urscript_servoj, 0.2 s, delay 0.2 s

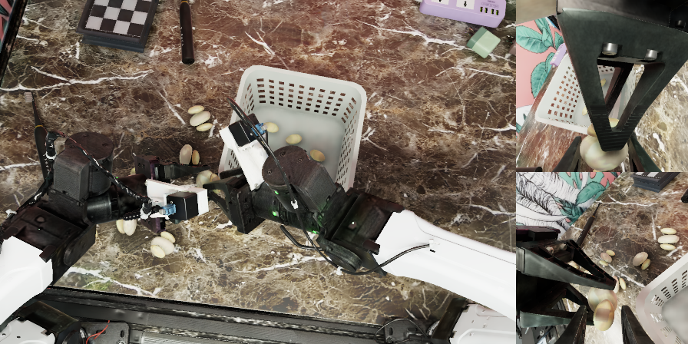R joints 56 80 45 4 -8 29, 219 53 168, 37 77 -52, 62 -62 -48, 31. L joints -24 61 28 -1 39 58, 224 79 158, 31 -85 -44, -86 -5 -51, 40. Camera -10 -7 883, 33 0 -94, -1 -100 -1
servoj([0.9767, 1.4030, 0.7914, 0.0667, -0.1320, 0.5021]) # right
rq_move(173) # right
servoj([-0.4187, 1.0665, 0.4924, -0.0221, 0.6728, 1.0116]) # left
rq_move(151) # left

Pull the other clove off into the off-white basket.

servoj([0.9767, 1.4107, 0.7914, 0.0736, -0.1317, 0.5029]) # right
rq_move(172) # right
rq_move(255) # left
